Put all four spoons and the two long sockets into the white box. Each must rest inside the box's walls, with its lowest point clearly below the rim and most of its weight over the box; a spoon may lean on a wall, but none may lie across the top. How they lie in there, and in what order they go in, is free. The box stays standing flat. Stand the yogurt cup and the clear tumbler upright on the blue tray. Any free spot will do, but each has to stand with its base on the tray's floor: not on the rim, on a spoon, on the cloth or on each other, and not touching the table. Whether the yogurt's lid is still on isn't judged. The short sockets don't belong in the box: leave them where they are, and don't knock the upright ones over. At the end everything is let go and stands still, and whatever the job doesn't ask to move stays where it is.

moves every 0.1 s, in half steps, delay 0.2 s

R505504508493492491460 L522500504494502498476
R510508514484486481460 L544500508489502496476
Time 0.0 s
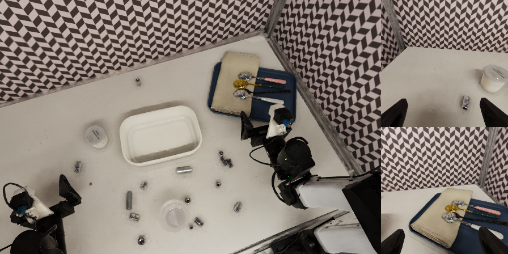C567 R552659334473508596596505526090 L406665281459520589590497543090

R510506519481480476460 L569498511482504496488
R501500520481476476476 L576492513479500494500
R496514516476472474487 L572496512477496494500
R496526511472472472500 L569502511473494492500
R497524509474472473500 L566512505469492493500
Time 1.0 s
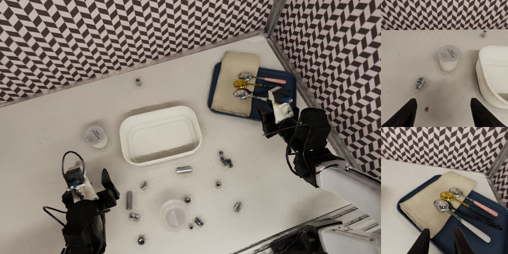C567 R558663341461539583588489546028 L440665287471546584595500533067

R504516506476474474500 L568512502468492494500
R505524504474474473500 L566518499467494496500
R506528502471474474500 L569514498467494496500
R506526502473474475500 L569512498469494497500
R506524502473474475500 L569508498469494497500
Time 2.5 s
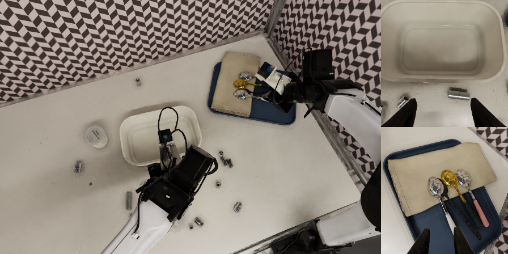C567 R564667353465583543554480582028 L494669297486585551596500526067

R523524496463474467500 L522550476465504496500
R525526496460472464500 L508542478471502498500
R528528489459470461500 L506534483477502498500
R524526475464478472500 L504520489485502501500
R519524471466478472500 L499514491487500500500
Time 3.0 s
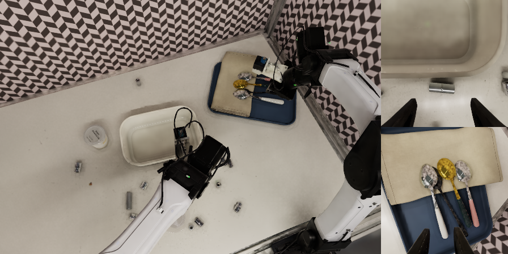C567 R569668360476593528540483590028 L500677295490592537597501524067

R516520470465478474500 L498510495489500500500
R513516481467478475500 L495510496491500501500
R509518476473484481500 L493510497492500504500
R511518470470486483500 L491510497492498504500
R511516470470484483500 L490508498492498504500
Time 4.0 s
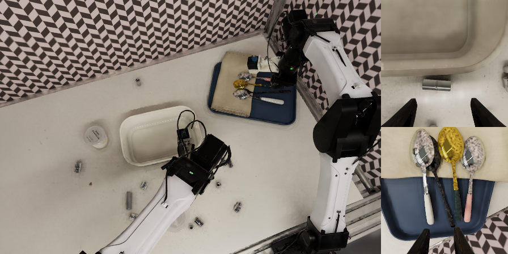C567 R573672364497600507520494598028 L502679294492594533597500523067

R502506467484496496500 L490504498
R500506470484496496500 L490502498
R499506470485496499500 L494500500
R498506476488496498500
R499504485492498499500
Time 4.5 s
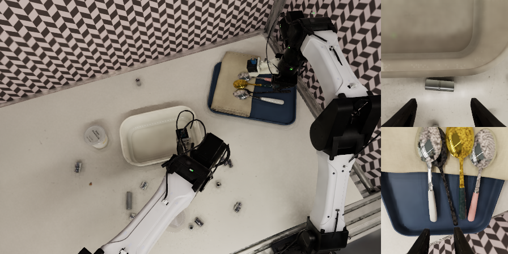C567 R574672362499600502518498598028 L500679294490595530597503523067

R499504491
R501504496
R499504502
R500502504
R500500504
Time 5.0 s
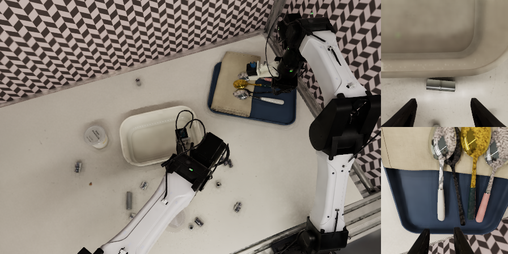C567 R574673359500600498517502599028 L500679294490595530597503523067

R500498504
R500498504
R500498504
hold
hold
hold
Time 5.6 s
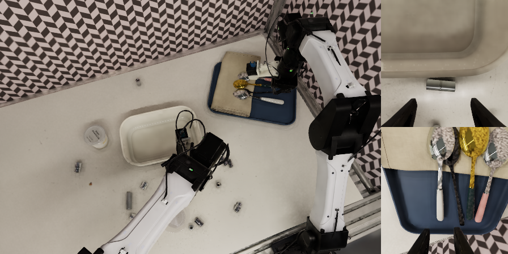C567 R574673360500600498517502599028 L500679294490595530597503523067

L499516504501506498500
L496530505501508498500
L493540506500512500500
L490542503499512502500
L494536504500510500500
L497532503500510500500
L497530501500510500500
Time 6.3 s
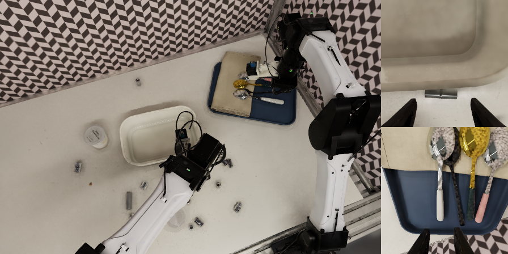C567 R574673360500600498517502599028 L499684296492595531598502519067

L496530500500508500500
L494532500497508501500
L494530500497508501500
L494524498
L494518493
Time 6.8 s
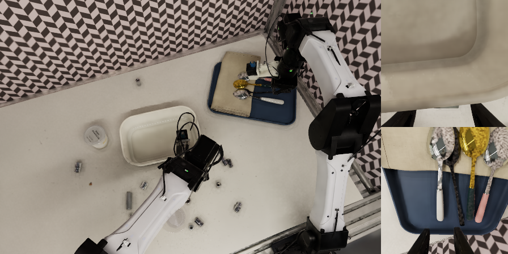C567 R574673360500600498517502599028 L499688297493595532599502515067

L496514494
L496512494
L496512494
L494512493
L494510493
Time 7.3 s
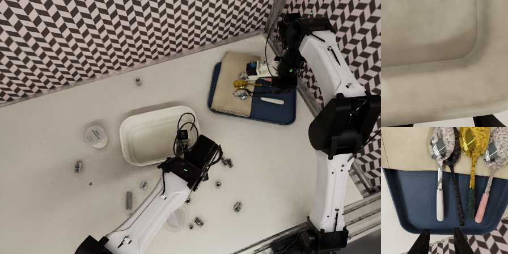C567 R574673360500600498517502599028 L499688297494595532599502514067

L495506496
hold
hold
hold
hold
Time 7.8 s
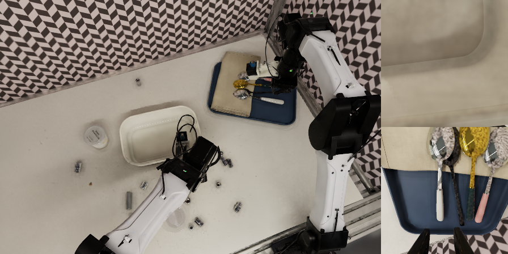C567 R574673360500600498517502599028 L498690296494595531599502513067

hold
L501498498500498500460
L501498498500498500460
L501498498501498498460
L500498500501500498460
L500498500500500500460
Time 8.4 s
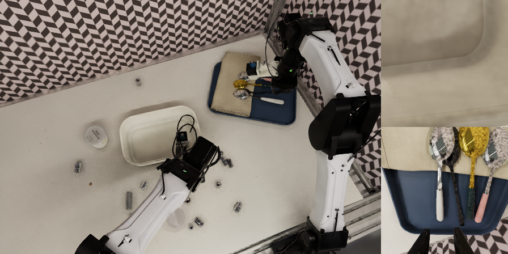C567 R574673360500600498517502599028 L498690296494595531599502513047

R484526498 L501496498
R470552495500504500500 L501494498
R471564491 L500464500500496500490
R478554496 L500434500500494500490
R489536507506504500500 L500406500501492498490
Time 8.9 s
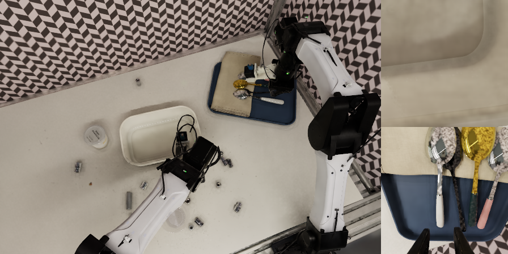C567 R572680358500600495517505598028 L498690296494595531599502513047

R497528507506504500500 L502384507505490498490
R499526504 L495372507505490498490
R500522500 L491368507504490500490
R501520498 L470384519504488500490
R501520496 L446404531502486501490
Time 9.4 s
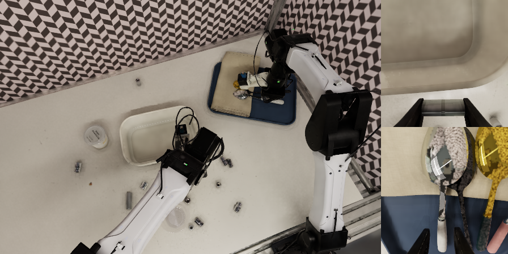C567 R570686360500600498517502598028 L499676298493595530598502518047

R501516496 L432426534501484503490
R502514494 L425454542499486504490
R502514490 L430486544497490503490
R502514488 L434510546494494504490
R502512488 L437528549494496504490
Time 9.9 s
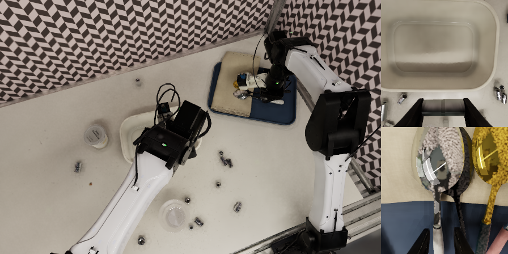C567 R570689360499600500518500598028 L488661307491594533596499528047

R502510490 L440532552497496503490
R502508490 L444530552499496502490
R502508488 L453540551502494501490
R502508488 L462550552502494501490
R502508488 L471554549504494500490
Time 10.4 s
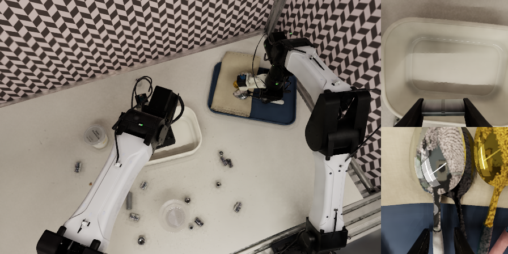C567 R570689360499600500518500598028 L474669315487595527594503535047

R502504490 L483540539
R502500494 L493534530507498498490
L498532523506498500490
L500540517
L499540515502498501490
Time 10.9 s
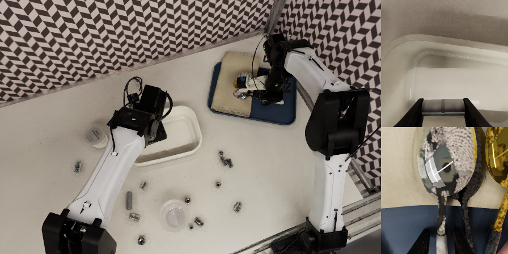C567 R570690359500600498518502598028 L469678320486595528592502539047

L497538514
L496534511502496501490
L496530511
L494528511
L496526511
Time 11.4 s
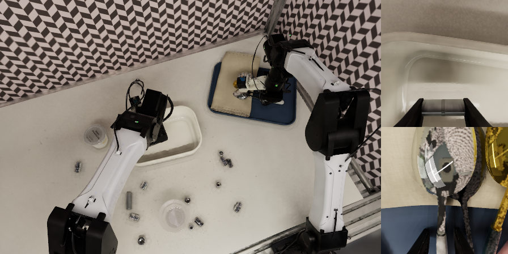C567 R570690359500600498519502598028 L469683321486595528592502539047

L494526511502494501490
L495524509
L495518507
L495514507
L495512507
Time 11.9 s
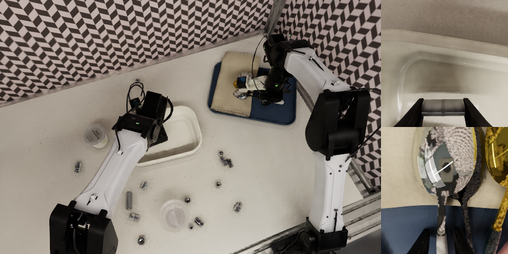C567 R570690359500600498519502598028 L469686322486595528591501541047

L495512507
L495512507
L496508505
L496500505
L496494505
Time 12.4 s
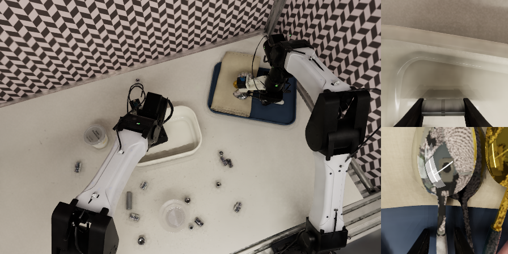C567 R570690359500600498519502598028 L469688322486595527591502541047

L498492506
L499494504
L499494504
L500494504
L501494503
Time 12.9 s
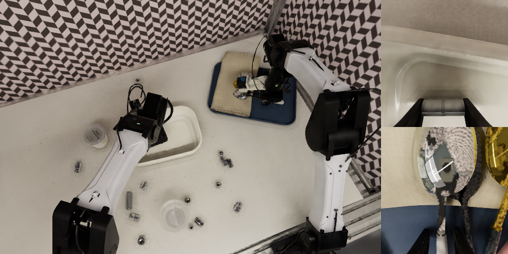C567 R570690359500600498519502598028 L469688322485595527591502542047

L501494503
hold
hold
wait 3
R497498501501500503472 L501500498500502500514
R497498501501500503472 L501500498500502500514
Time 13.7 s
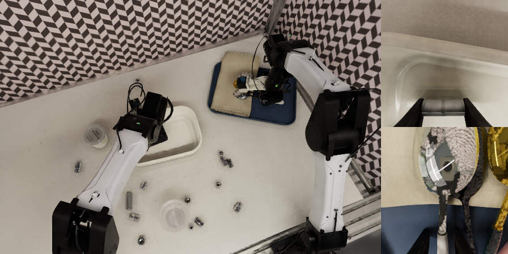C567 R570690359500600498519502598028 L469688322485595528591502542047

R497500501501500503490 L501500498500502500513
R497500503501498503490
R497500503501498503490
R496500505
R497486503 L500470496
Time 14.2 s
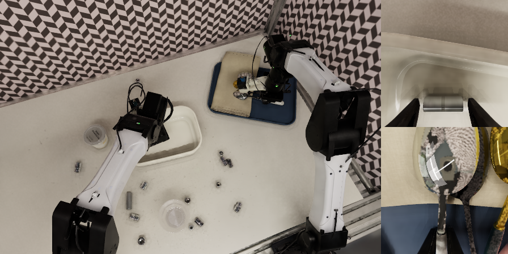C567 R570690358500600498519502598011 L469687323485595529591502542060

R497474503502496501490 L498442495498506499500
R482434496502490501490 L497398486498508499500
R469392491502486501490 L496362482500512500500
R442372483506482502490 L493350455500514500500
R420368468506478502490 L491346433498518499500
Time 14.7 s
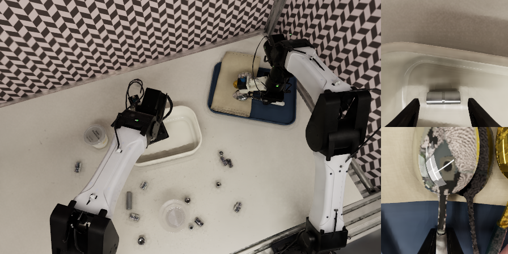C567 R570687357500600495517505598011 L469679323485595529592502539060

R413396453504480501490 L489372415496518499476
R416426452500484500490 L487406408494516498476
R427448456500490500490 L489442404492516499488
R429462461500494500490 L489468404493514497500
R428462465504496501490 L491478405494514498500
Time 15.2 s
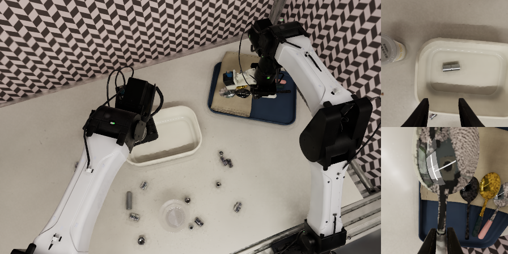C567 R553669350501600496503504600011 L466655311487594532595502532036

R423460467506496502490 L493478410500514496500
R421462466507498503490 L495480417504514495500
R418464467507498503490 L498486420507514494500
R420468468509498503490 L498494420505512493500
R418470467509498503490 L500510425505514493500
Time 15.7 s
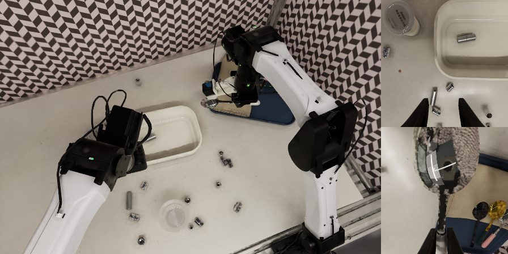C567 R538667341502600495497506600011 L461654291488595528597505525036

R418474467509500505490 L502522430505514493500
R419474470507500505490 L504532433505516493500
R419476472509500505490 L505544446507516494500
R417482471509498505490 L508554460507516494500
R419498466505498504490 L509562469507516494500
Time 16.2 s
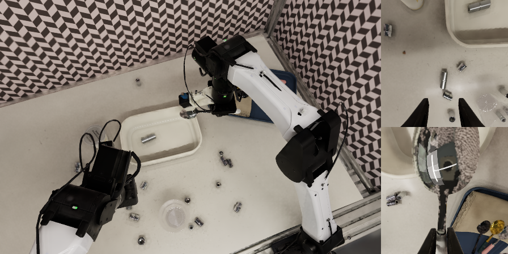C567 R522663333501600498493503600011 L457661274490596528598505519036

R416504467505498504490 L514554486507514492500
R414510468506498507490 L515542499509512493500
R414516472506498507490 L517530511512510492500
R412526474504498506490 L515522512511508493500
R406532478504496506490 L512520507508506495500
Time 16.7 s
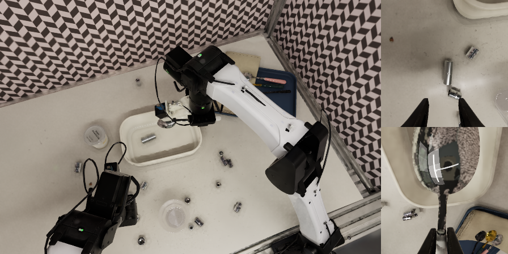C567 R507660323498600501487499599011 L457673268492596528599504513036

R408536479504496506490 L512518507507506494500
R422558480500496500490 L511516504504506495500
R436576483498494495490 L510514502502506494500
R448584491496496494490 L510514502502504494500
R462570499498498495490 L509512499500504496500
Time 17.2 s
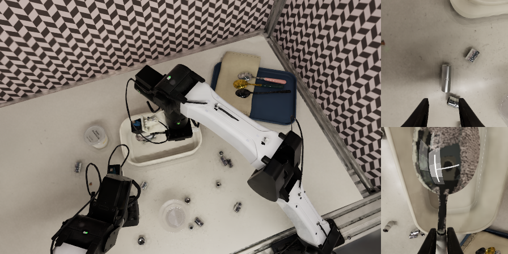C567 R492665316497600501482498598011 L457677269493595531599503511036

R475560505499498497490 L509510499
R477550511 L509510499
R479552511503496503490 L508510496
R482556508 L508512496
R481546510503496503490 L507512494
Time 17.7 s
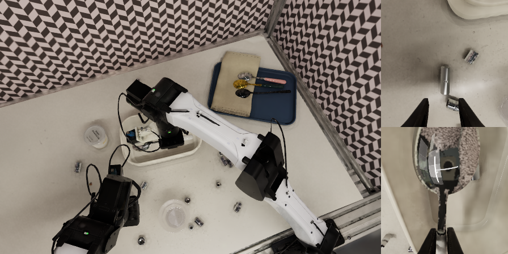C567 R490676314502600497480503598012 L458677269494594533599503510036

R478534513504496506490 L508512495
R478528513504496506490 L507512494
R481530510505496504490 L507512494
R482534508503494503490 L506510496
R485534507503494503490 L505508498
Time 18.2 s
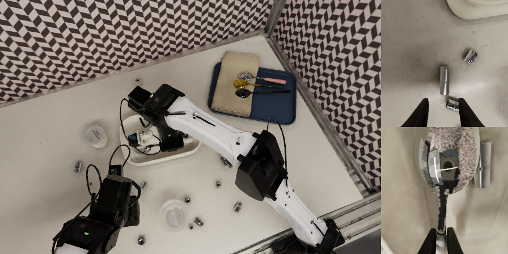C567 R489682314502600497480503598012 L458678269495595532600502510036

R482524508503494503490 L503504499
R485520507503496503490
R484514509503496503490
R485516507503496503490
R485514507
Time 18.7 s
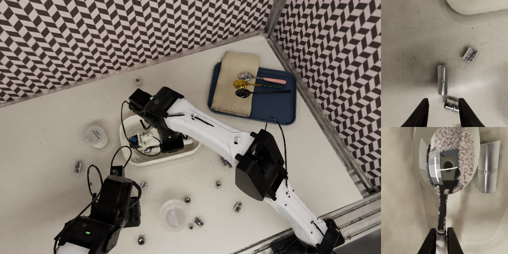C567 R489684314502600497479503598012 L458679269496595531600501509036

R485514507
R487514506
R490514505
R492512504
R495506502
R497500503
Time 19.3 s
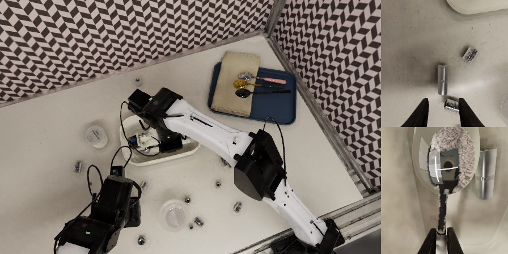C567 R488686315501600498478502597011 L458679268496595531600501509036

R499496502
hold
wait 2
R503498499500502500514
R502498501500502500514
R503498499500500500511
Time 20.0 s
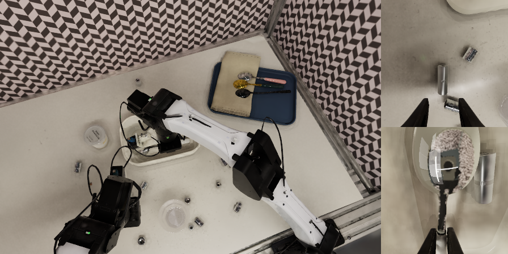C567 R487686315501600498477502597013 L458679268496595531600501509036

R503498499
hold
hold
R504474500500502500500
R506450502
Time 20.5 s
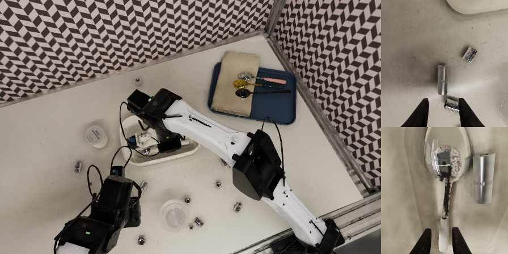C567 R487686315501600498477502597024 L458679268496595531600501509036

R520410514503506503495
R536384524506506507495
R562400529505508504500
R580408538506508502500
R581414545507506505500
R581436545504504501500
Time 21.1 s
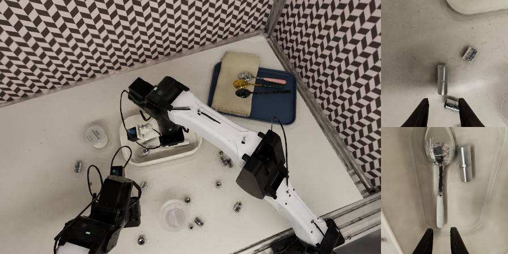C567 R492672319498600501481499598020 L458679268496595531600501509036

R582456543
R583470541500500496500
R585476540
R585474542499498497500
R583472541501498498500
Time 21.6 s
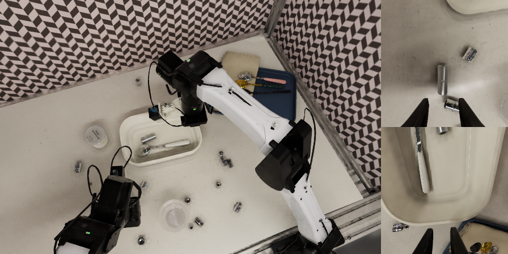C567 R509666331499600501485499599020 L458679268496595531600501509036

R581472545
R582472543502498501500
R582474543
R580474543504498501500
R581476541
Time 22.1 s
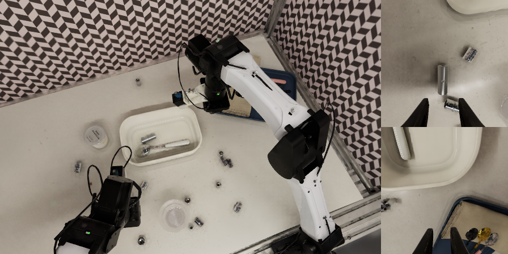C567 R525666341500600500487500599020 L458679268496595531600501509036

R579476540
R578478542506498502500
R577482546507498503500
R574484547507498503500
R573490551507498503500
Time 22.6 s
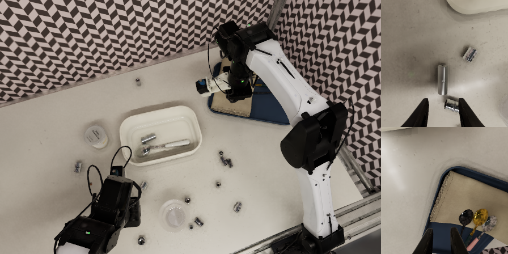C567 R539666349500600500489500599020 L458679268496595531600501509036

R572496552507498503500
R570504554506498502500
R569526551
R567544548498500499500
R561548542
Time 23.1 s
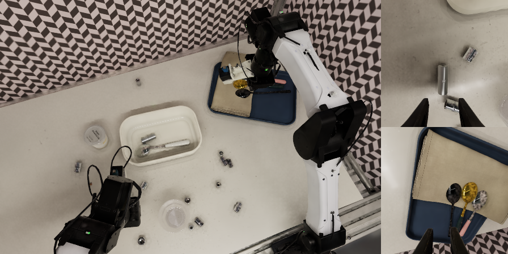C567 R554664359498600506491494599019 L458679268496595531600501509036

R543536533
R529534526
R520536516497500501500
R516540514
R513546511
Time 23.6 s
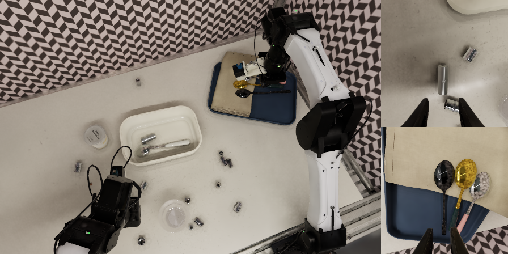C567 R564671365499600505492495600019 L458679268496595531600501509036

R512548507494500500500
R515546506494502500500
R515540506494502500500
R513538505494502500500
R513538505494502500500
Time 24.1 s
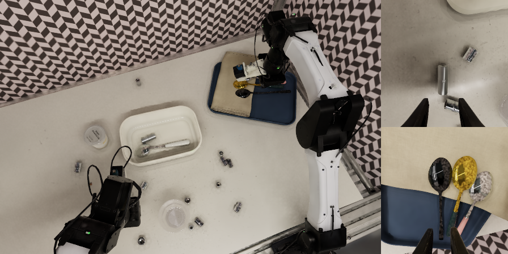C567 R565675366499600505492495600019 L458679268496595531600501509036

R513536505494502500500
R511528504
R509522503
R507516503
R507512503
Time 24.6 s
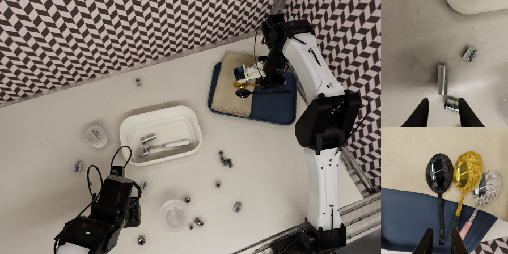C567 R566679367500600503493497600019 L458679268496595531600501509036

R507512505
R507512503
R506510502
R504508500
hold
hold
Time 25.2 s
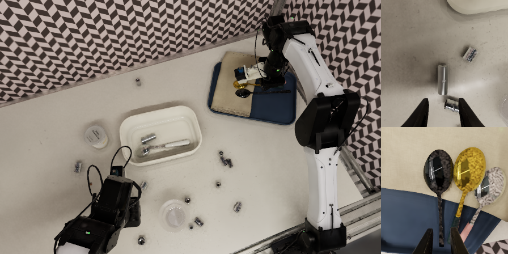C567 R567680367500600502494498600019 L458679268496595531600501509036

hold
R498516499
R498528499497500501500
R499536497
R499534497496500500500
R500532496
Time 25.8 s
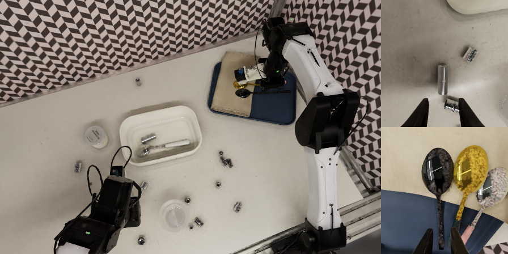C567 R567683367500600502493498600019 L458679268496595531600501509036

R500530496496500500500
R500528496
R500526496
R500528494496500500500
R501524492
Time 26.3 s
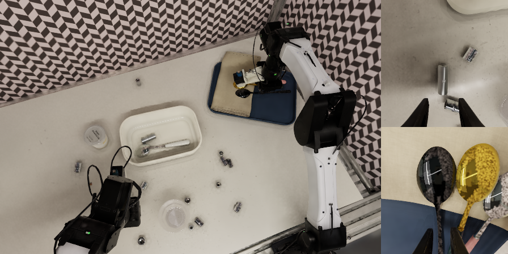C567 R567687368500600501493499600019 L458679268496595531600501509036

R500516494
R500512494
R500510494
R500510494
R500510494
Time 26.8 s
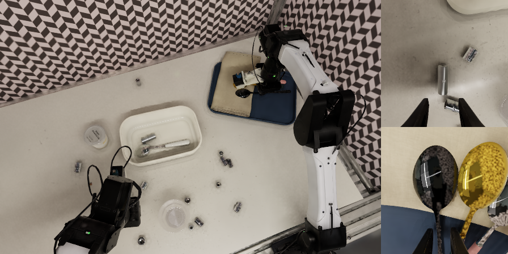C567 R567689367500600500493500600019 L458679268496595531600501509036

R500510494
R500506494
R500504496
hold
hold
hold
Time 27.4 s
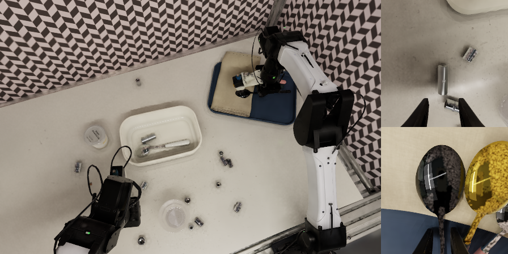C567 R567690366500600498493502600019 L458679268496595531600501509036

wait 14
R500496500500500500481
R500496500500500500481
R500496500500500500494
R500496500500500500494
R500496500500500500494
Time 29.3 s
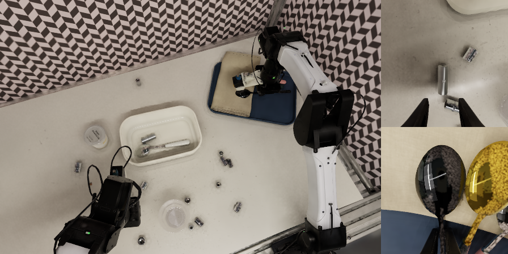C567 R567690366500600498493502600007 L458679268496595531600501509036

R494468498499498502494 L502500501
R491438497501498503494 L501502503
R485416494503496503494
R471420481502494505494 L499516508
R459426466500494504494 L500530513500502500500
R449422460500494504494 L497542518
R430414459506494507494 L499546521
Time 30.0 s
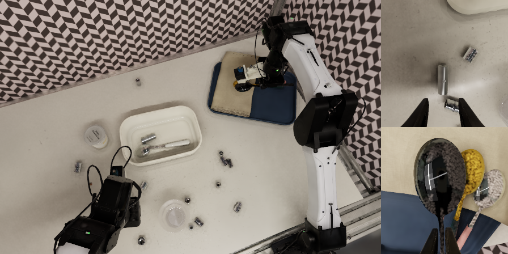C567 R566681367498600500493500600007 L458680269496595531600501509036

R422412458508494507494 L502542522
R422418458508496507494 L504534523503504497500
R421434454507498505494 L505528521503504497500
R422450452505500504494 L504526517
R422458452 L507524515
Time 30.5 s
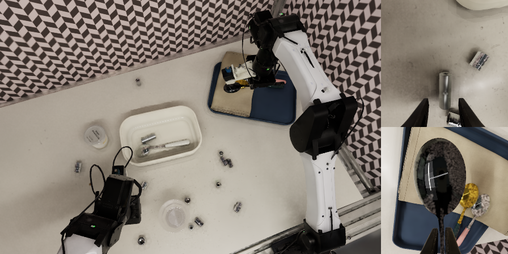C567 R551669360496600503486497599007 L457686271495595531600502509036

R419458459505502504494 L507522511
R419460459504502506494 L507522511
R422462458504504506494 L505520508
R420460457506504507494 L506518507
R418460457509504505494 L507516505
